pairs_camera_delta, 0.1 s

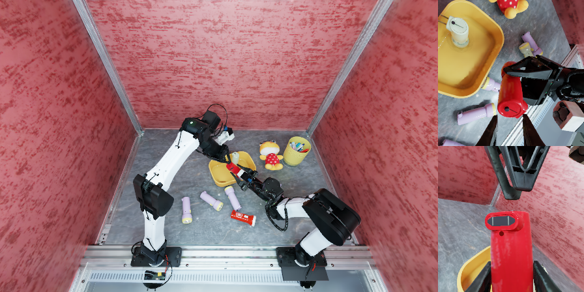R 77 110 829, -73 -56 39, 63 -78 6, 39. L 31 61 769, 56 53 64, 67 16 -73, 23. Camera 901, 2 -63 -78

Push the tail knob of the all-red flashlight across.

R: position x=+0 y=+0 z=+0 rotation rx=-0.1 ry=+0.0 rz=+0.0 grip=-39 | L: position x=-3 y=-1 z=-2 rotation rx=+1.9 ry=+1.2 rz=+0.7 grip=-1
